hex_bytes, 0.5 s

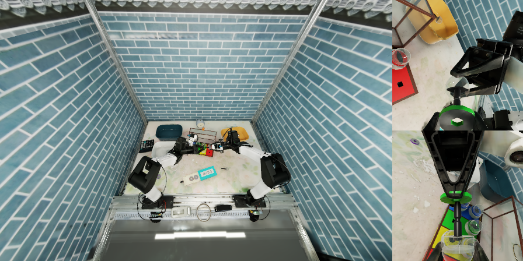R 115 739 442, -91 40 12, -11 -50 86, 30. L 55 726 425, 93 26 27, 35 -84 -42, 33. Camera 891, 1 77 63, 100 -1 0

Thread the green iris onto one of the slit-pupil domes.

7FC8008028007FA808CB681D8017FE800800800C0F
